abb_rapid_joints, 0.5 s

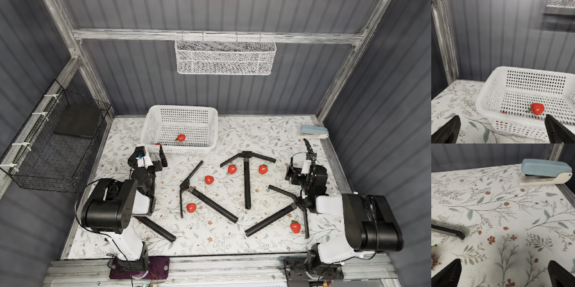R joints -3 89 22 38 2 4, 379 -325 73, 87 -7 -49, -11 -99 -5, 92. L joints -3 99 19 81 -10 -3, 406 317 162, 99 13 2, 13 -99 6, 92. Camera -122 60 912, 60 -2 -80, 0 -100 2
T_ROB_R: MoveAbsJ [-3.4,88.9,22.2,38.1,2.1,4.1], vmax, fine, tool0;
T_ROB_R: g_MoveTo 92.2;
T_ROB_L: MoveAbsJ [-2.5,98.7,19.4,81.1,-9.8,-3.0], vmax, fine, tool0;
T_ROB_L: g_MoveTo 92.2;

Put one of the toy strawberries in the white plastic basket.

T_ROB_R: MoveAbsJ [0.4,70.6,23.6,-3.7,6.8,-4.6], vmax, fine, tool0;
T_ROB_R: g_MoveTo 77.6;
T_ROB_L: MoveAbsJ [-1.2,76.7,13.6,39.1,-9.6,-14.0], vmax, fine, tool0;
T_ROB_L: g_MoveTo 77.6;
